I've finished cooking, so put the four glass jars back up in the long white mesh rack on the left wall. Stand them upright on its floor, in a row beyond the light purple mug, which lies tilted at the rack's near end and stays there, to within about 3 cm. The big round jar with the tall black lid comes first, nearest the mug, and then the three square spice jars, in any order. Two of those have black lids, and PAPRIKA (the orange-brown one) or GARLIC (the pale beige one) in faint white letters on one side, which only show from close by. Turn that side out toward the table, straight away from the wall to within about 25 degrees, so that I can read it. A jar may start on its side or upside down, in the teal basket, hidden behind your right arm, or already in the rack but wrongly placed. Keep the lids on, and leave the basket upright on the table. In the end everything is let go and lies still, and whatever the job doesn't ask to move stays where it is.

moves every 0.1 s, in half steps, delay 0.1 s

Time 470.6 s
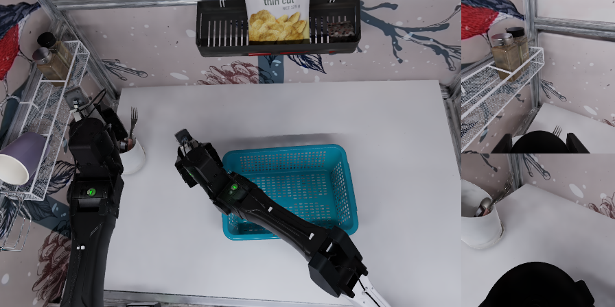C562 R447720359450545574583498556054 L408662363458523588591502542041

R429506455503488508490 L476424472510478497490
R433502458503488508490 L478432473510480497490
R442494466503490510490 L482438475510484497490
R452484471505492512490 L487446479510486499490
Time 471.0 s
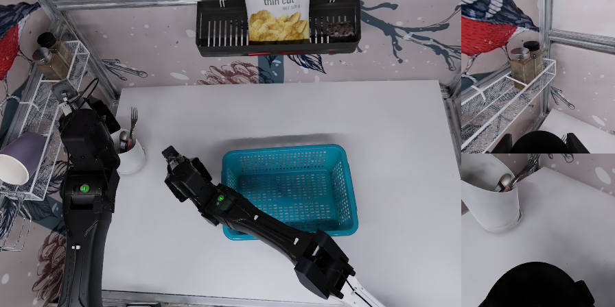C562 R439731352448550569579497562054 L405655361451522584586501550041

R458474479505494514490 L489452481508488499490
R463466482507496514490 L491454483510490499490
R467460488507496516490 L493458482510494497490
R467458488507498516490 L495456484512496497490
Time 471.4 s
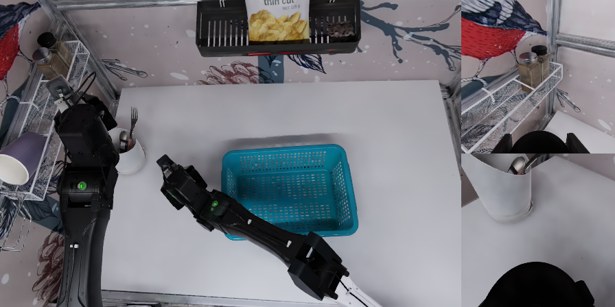C562 R436735349447552567577497564054 L404653360447522582584502553041

R469458488507498516490 L497454486514496497490
R467458488507498514490 L497452488514498499490
R469460486507498514490 L497454490514498499490
R469460486507498514490 L499454490514498499490
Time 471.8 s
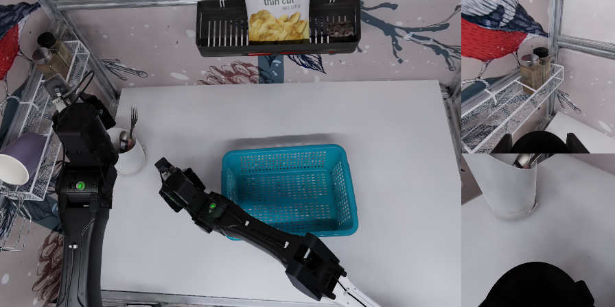C562 R434737348446553566576497565054 L404651360447522582584502554041

R471462486507498514490 L499452490514498499490
R473458490507498514490 L499454488514498499490
R476456494507498516490 L499458488514498499490
R478450495509500515490 L497460488512498499490
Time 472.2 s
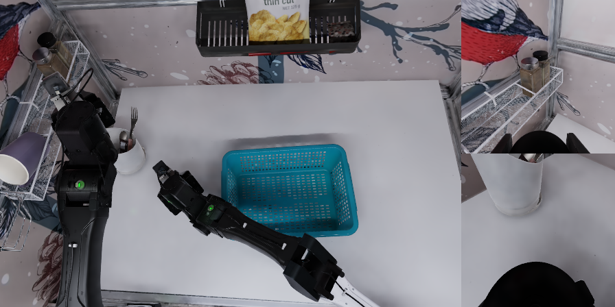C562 R433738346446554565575497566054 L404650360447521582584501554041

R478450495509500515490 L497462488512500499490
R478450495509500515490 L497462488512500499490
R478450495509500515490 L499462488512500499490
R480452497509500515490 L499464488512500499490
R484454501507500514490 L499472490510500499490
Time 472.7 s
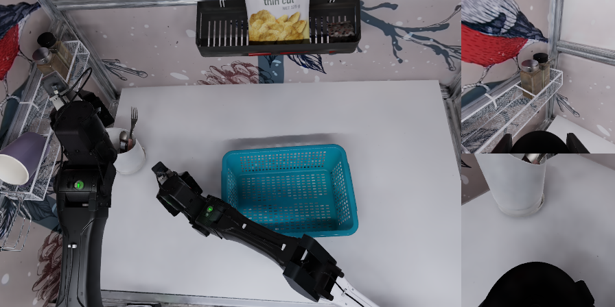C562 R432738346445553565575497566054 L404648360447519582584500554041

R490460505507502510490 L497482492508500499490
R499468508505502508490 L499484492506500500490
R503478508 L499486492
R504490504 L502488494
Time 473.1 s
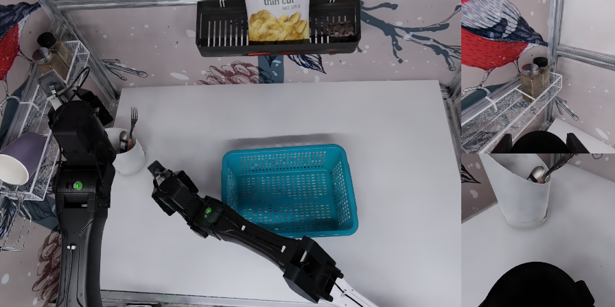C562 R429733346442547566575500566054 L404647360447518583584499554041

R506496504 L500490494
R506498502 L500494496
R506498502
R506498502
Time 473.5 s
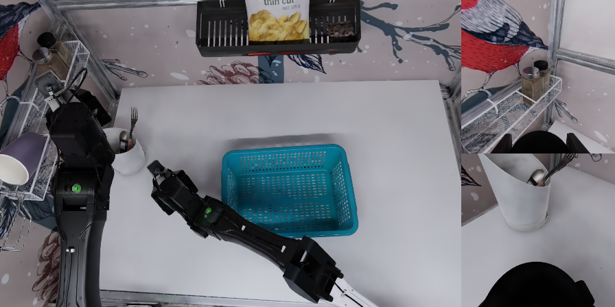C562 R429733346442547566575500566054 L404645358447516583584498554041

R506498500 L500504502
R504498498 L500504502
R502496498 L502504502
R502490500 L502504502
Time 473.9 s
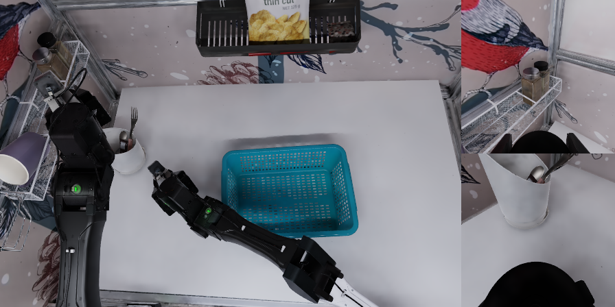C562 R430734345442548566575499566054 L404645358447516583584498554041

R502490500 L500504502
R502490498 L500504502
R502490498 L500504502
R500490498 L502504502
R500494500 L500504502
L500504502
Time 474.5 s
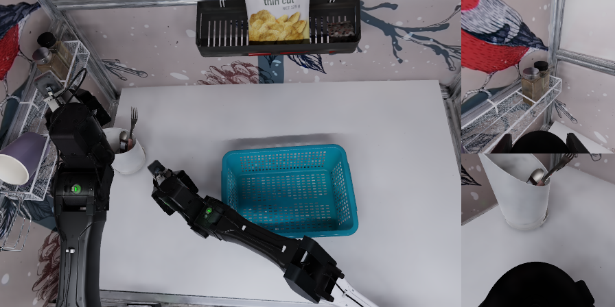C562 R430733345442547566575500566054 L404645358447516583584498554041

L500504502
L500504502
L489502519498504500490
R498498502 L478498538498508500490
R496498502 L457500553498508500490
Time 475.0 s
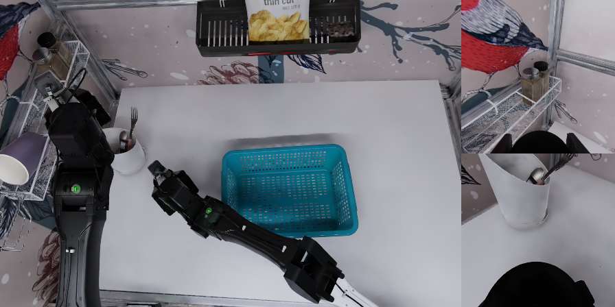C562 R430733345442548566575499566054 L403644359447516583584497554041

R496498502502500502490 L442510566494508500490
R494502502 L437516570492508503490
R496510502 L439514570492506503490
R496512502 L438510564492506503490
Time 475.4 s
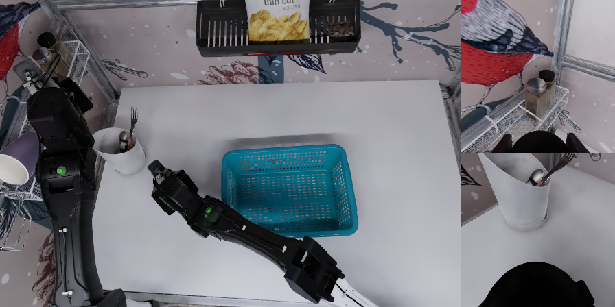C562 R430732345442548566575499566054 L391644369447517583584496554041

R496514502 L444506558494506502490
R496520502 L440508556494504502490
R498526504 L436514556492502501490
R500528504 L453518545492502501490
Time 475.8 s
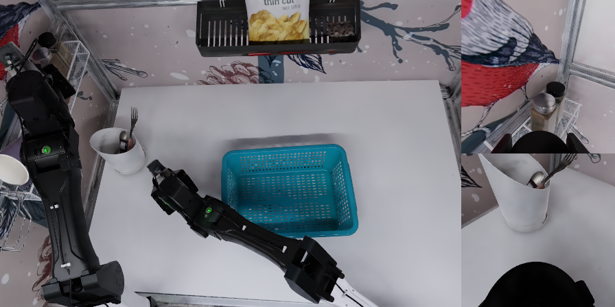C562 R430731345442547566575500566054 L382643376447516584584496554041

R500536502 L455522543492502501490
R500538500 L457524541490502501490
R500536500 L457508539498502502490
R500536500 L458504535500500504490
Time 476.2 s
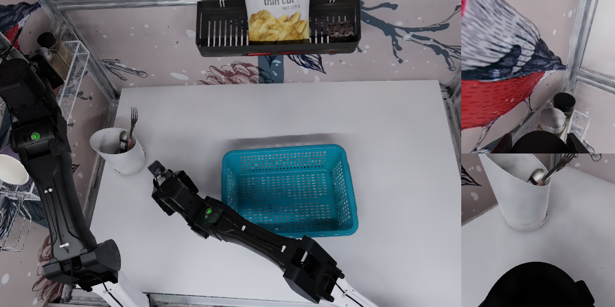C562 R430734345442547566575500566054 L373642383447516583584495554041

R500532500 L473512522500500504490
R500528502 L485510515502500504490
R500526502 L491518511
R500526502 L492520505
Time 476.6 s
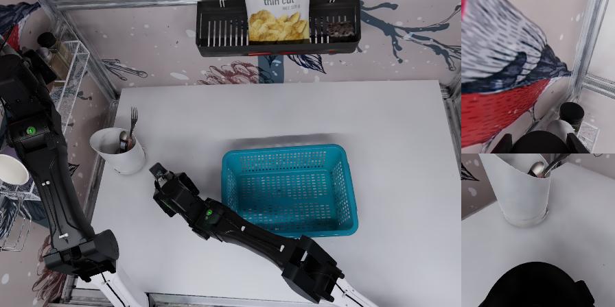C562 R430736345442547566575500566054 L370645386447516583584496555041

R500526500 L496514496504500506490
R500526500 L501498484509500507490
R500526500 L503486478515500507490
R502526500 L503482478517500509490
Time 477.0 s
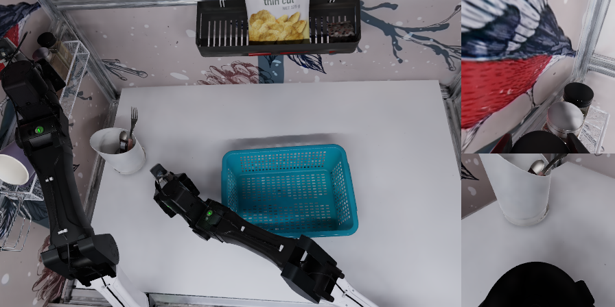C562 R430737345442547566575500566054 L370655388447521582584497555041

R502526500500500498490 L501490482515500509490
R502524500 L499500486513500507490
R502520500 L499508488510500505490
R502520500 L499512488508500505490
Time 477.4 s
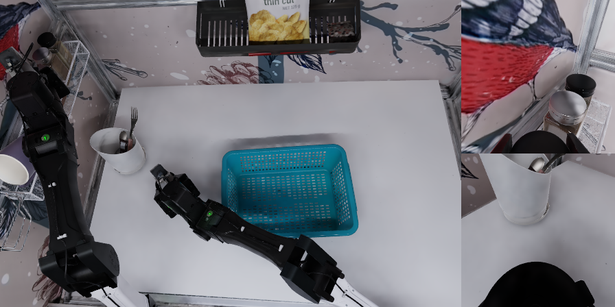C562 R430738345442547566575500566054 L370659386447519582584497555041

R502520500 L499504486506500506490
R502518500 L499506486
R502516500 L497510490498500502490
R504516498 L497514492
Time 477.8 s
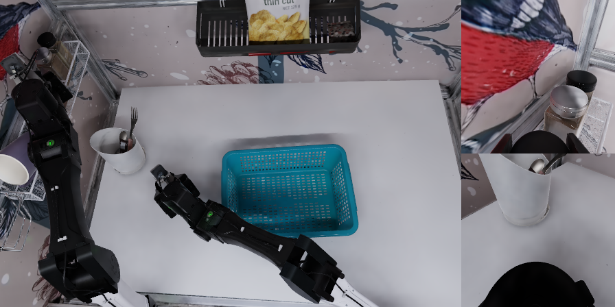C562 R430738345441546567575500566054 L370660385447516583584496555041

R504516498496500494532 L497514492494500500521
R504516498496500494532 L497514492494500500521
R504516498496500494526 L497514492494500500519
R504516498496500494500 L497516492
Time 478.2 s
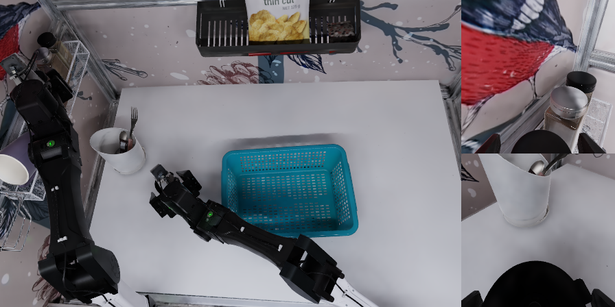C562 R429738346441545567575500566085 L371660385447515583584496555061

R504518496496500494500 L497516492494500500500
R504516498496500494500 L498518494494500500500
R509504491498500496500 L499516490492498499500
R515490489498502498500 L503510486490498499500
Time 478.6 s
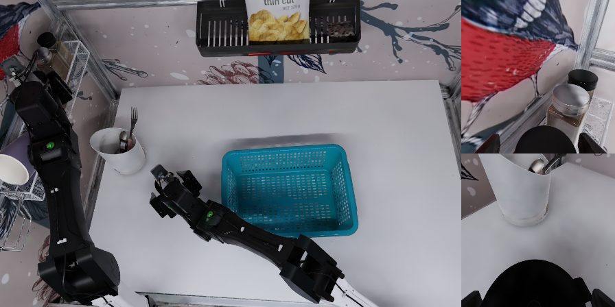C562 R430738346442546567575500566085 L370661384446516583584496555061

R528472474 L512494473490498499500
R540454463 L520478463492498499500
R554444474498504498500 L527462456494496498500
R557438486 L531450454
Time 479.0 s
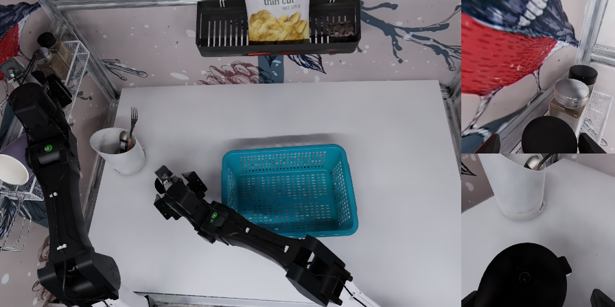C562 R435735343443548567576499565085 L371659380446518582584497555061

R565454512498508500500 L539456457500494498500
R572480529496510496500 L546468463
R577498545494512494500 L548482467500494498500
R585508548492514495500 L550500471498494498500
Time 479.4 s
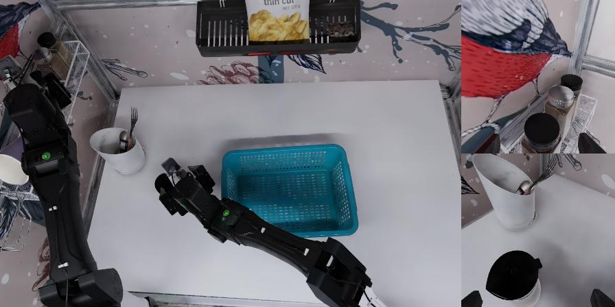C562 R445721345445545570579500562085 L379648373446514583583497555061

R585506542492512495500 L552516472498494496500
R579496535494512496500 L557522476498494496500
R551496519494506498500 L537516483498494496500
R551496517494506498500 L533520480500494496525
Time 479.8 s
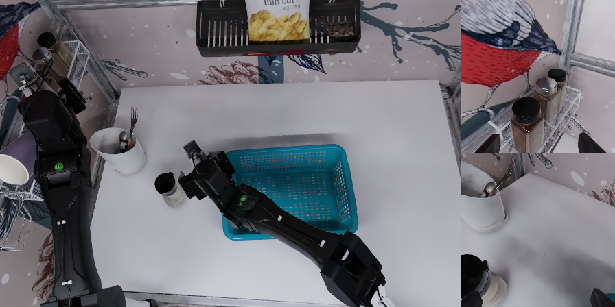C562 R456719353451546574583500555085 L388649369447515583584497554061

R559502516494506496500 L532530476500496496525
R576504523492510497500 L542542469498498496513
R561508518494508496500 L535524480
R563502518494508498500 L531522480
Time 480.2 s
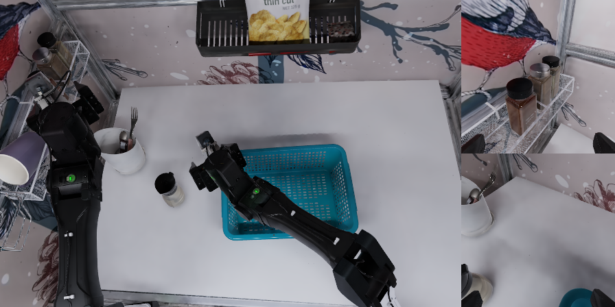C562 R467715358455547576586500550085 L395654364448517584585498553086

R565502516494508498500 L529532478504496498500
R577502517492510499500 L538552475
R557506512494508498500 L527536484
R563504514494508498500 L525530484502496496500
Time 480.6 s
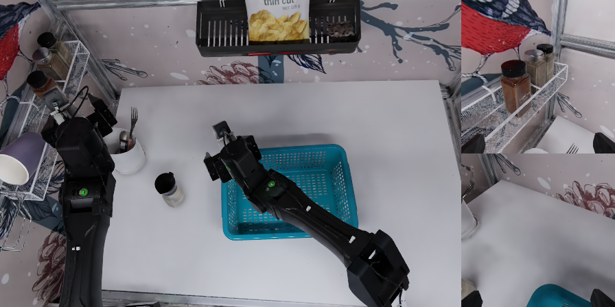C562 R476711361459547578589501546085 L400659360449517584585498553086

R565508510494508498500 L525534480504496496500
R579508511492510497500 L534554474
R561510508492508499500 L525540482
R565504508494508498500 L521538485502496496500
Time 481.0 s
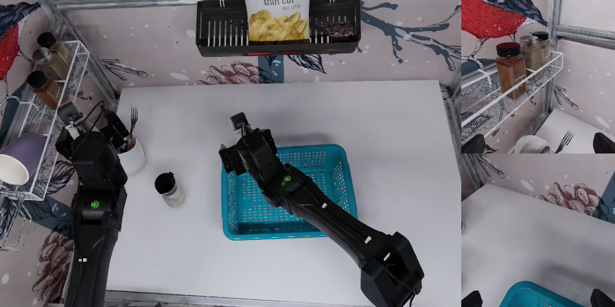C562 R486708364464547581591501541085 L405666356450518585586498552086

R566508502494508498500 L523540484
R580512503492510499500 L533558478500498496500
R560514502492508499500 L523542486
R564510502494508498500 L519540485
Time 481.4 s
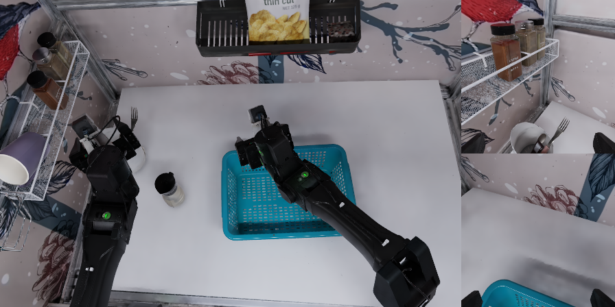C562 R499704367470546583594502534085 L410674352451519585586497550086

R566512498492508499500 L521544485502494496500
R582514496492510499500 L531560478
R562514498492508499500 L521542485
R564514496492510499500 L517542485500494496500
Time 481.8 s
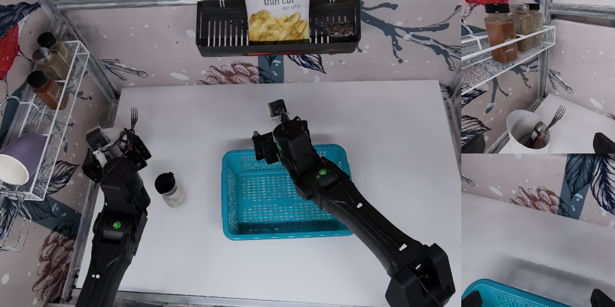C562 R511701368475546585596502527085 L415681349452520585587497550086

R564516492492510499500 L519546483502494496500
R579520489490512499500 L528562476500496496500
R561520490492508499500 L519546485
R565516490492510501500 L517544485
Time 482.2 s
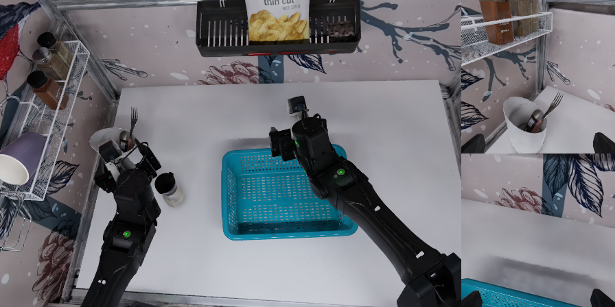C562 R520700368479547586597502522085 L418688346453520586587497549086

R565520486492510501500 L519544483502494498500
R579522483490512499500 L528562476
R561524486492508499500 L519546483
R561520484492510501500 L517544483500494496500
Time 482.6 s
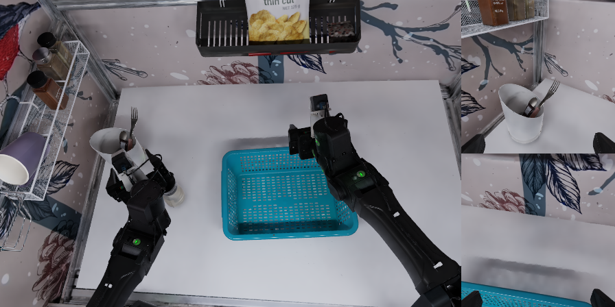C562 R533697367486546588599503514085 L423697343454521586588497548086

R563526478492510501500 L519546481502494496500
R576526475490512501500 L526560474
R561526482492510501500 L517548481
R557522480492510501500 L517548483498496498500
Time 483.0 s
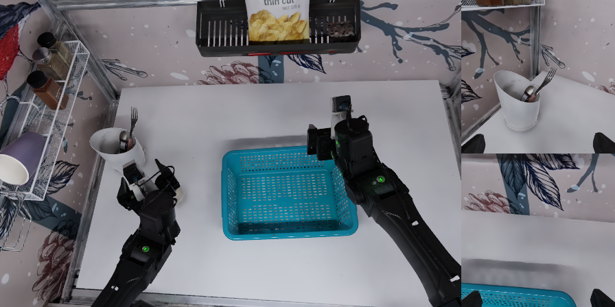C562 R543696364491546588600503508085 L427703340455522586588496547086

R559526476492510501500 L521550481498498498500
R574528471492514501500 L532568476492500501500
R561528476492512501500 L523554480494498500500
R558526474492510501500 L519552481496496500500
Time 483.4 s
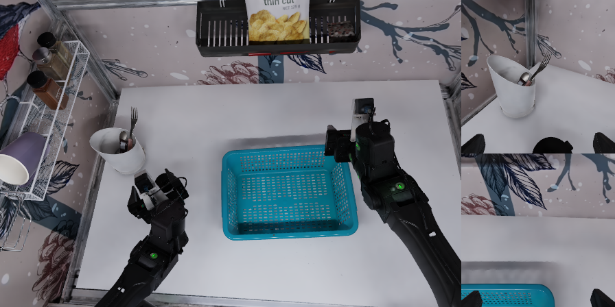C562 R554694361498546589600503501085 L431711337457524587589497545086

R558530468492510503500 L519560479496494500500
R574538461490514501500 L528574474494496502500
R554534470490510501500 L519556481494494502500
R546532471490510503500 L513548481496492502500
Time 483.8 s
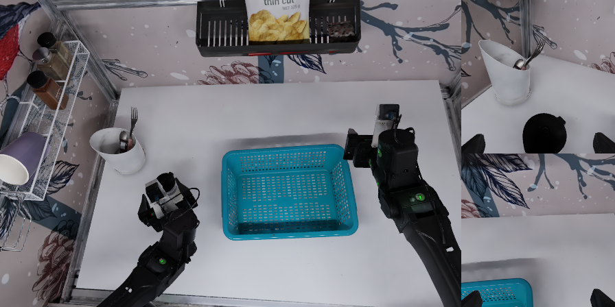C562 R567693356506545589600504492085 L436720334460526588591497542086

R540536471490508503500 L511542481498492500500
R548542467488510503500 L514550477496494502500
R544538469490510503500 L513550479496494504500
R532536476492506503500 L507542482496492504500
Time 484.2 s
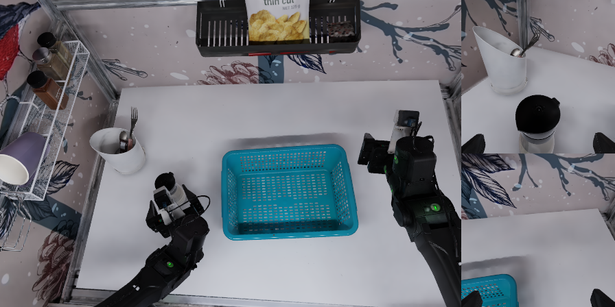C562 R574693351511545588599504486085 L440725331460527588591496542086

R517538485490504503500 L501530486498492504500
R513540489490502501500 L499524488498494506500
R511538489490502503500 L499526488496494506500
R515538487490502503500 L501528488495496508500
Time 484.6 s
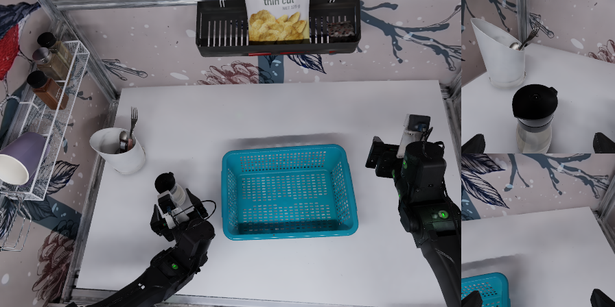C562 R577693349513545588598505483085 L441727330460526588590495543086

R515534487492504503500 L501528490495496508500
R513534487492502503500 L501528488495496508500
R513536489492502503500 L501528488495496508500
R511536491492502503500 L499524488495496508500
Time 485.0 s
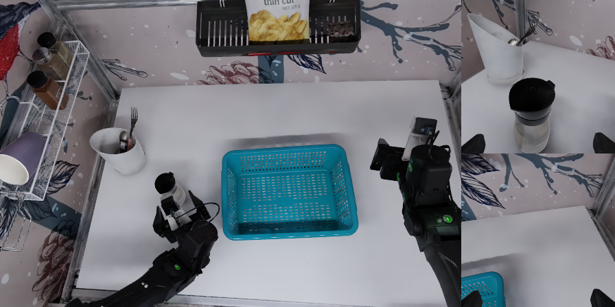C562 R580693348515545588598505481085 L442729330461527588591495542086

R506536494490500501500 L495520490495494508500
R500536496490500501500 L493518490495494510500
R500536498490498503500 L493518490495494510500
R500534498492498503500 L493518492493494511500
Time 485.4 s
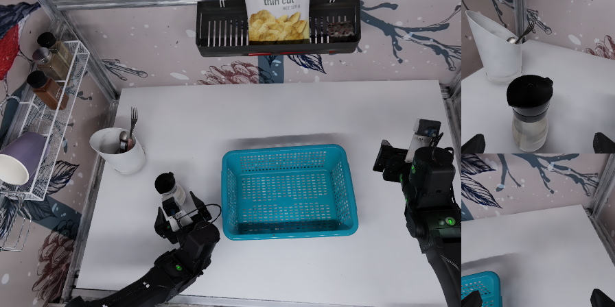C562 R581693347516545588598505480085 L443729330461527588591495542086

R498534500492498503500 L491518493493494511500
R498530500492498501500 L491514493495496510500
R498518502 L496506496498498506500
R498512502
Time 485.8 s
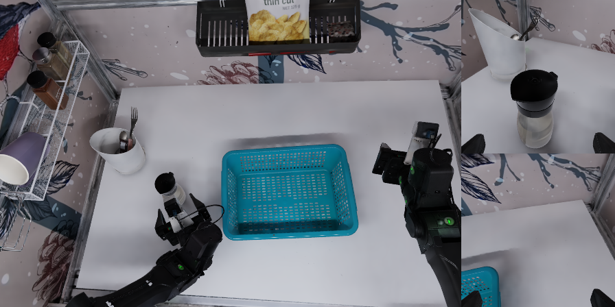C562 R581696346515547587598505480085 L442731329458527587590499543086

R500512502
R500510502
R500508502
R500506502
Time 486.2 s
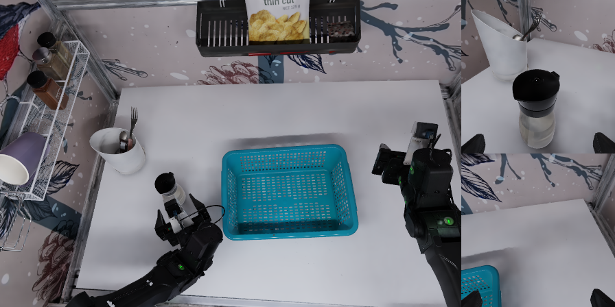C562 R581697346515548586598505480085 L442732329458527586590500544086

hold
hold
hold
hold
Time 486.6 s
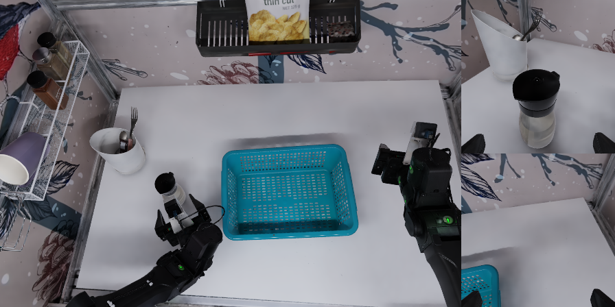C562 R581697346515549586598505480085 L442732329458527587590500544086

hold
L505496508504502498500
L507490514508504497500
L503490520510504497500
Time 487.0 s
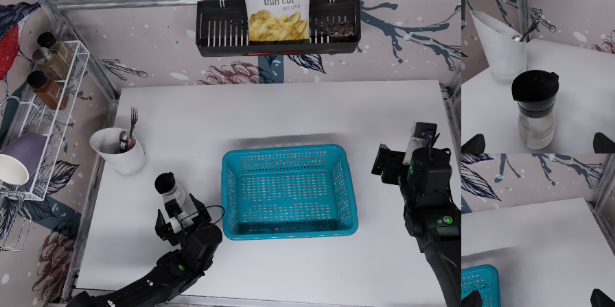C562 R581697346515549586598505480085 L442732329458526587590500543086

L500490526514504497500
L494494528514502499500
L494496528514504499500
L496492530516504497500
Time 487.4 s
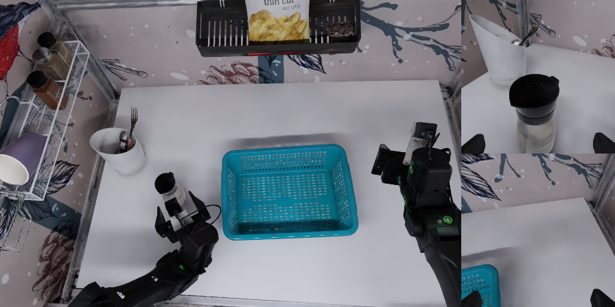C562 R581697346515549586598505480085 L441733332457522588590501544086

L496488530518506497500
L496490532518506497500
L496490530518506497500
L496490536516508497500
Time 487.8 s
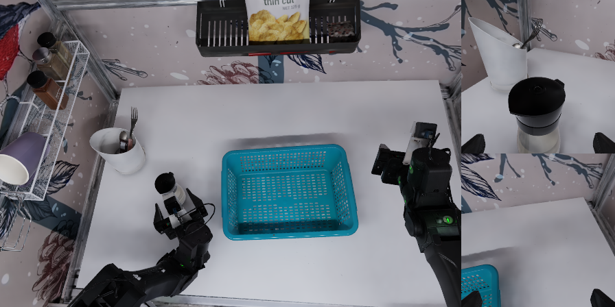C562 R581697346515549586598505480085 L438736335457517588590501544086

L495490542516508497500
L489494549514508497500
L488500555512508499500
L490496553510508497500
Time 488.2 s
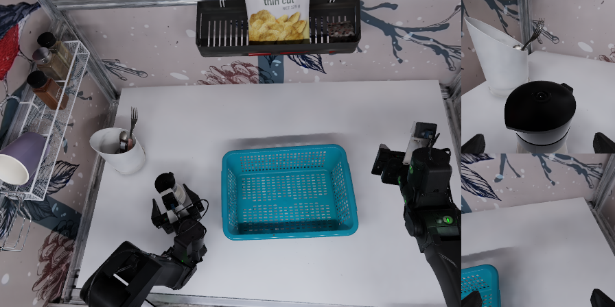C562 R581697346515549586598505480085 L434739340456515588589503545086

L494492553510508495500
L501486540510506495500
L502490532508506495500
L505492522506504496500
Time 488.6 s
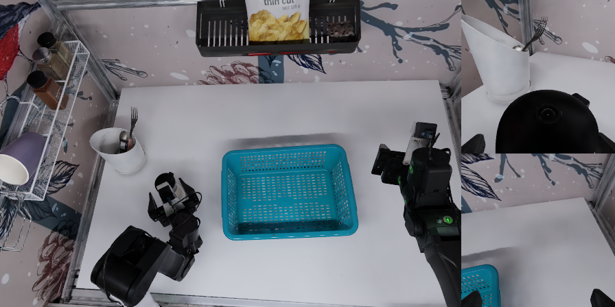C562 R581697346515549586598505480085 L432740344455514588589503545086

L503490516504504496500
L505490514506504496500
L505490514504504496500
L505490514504504496460
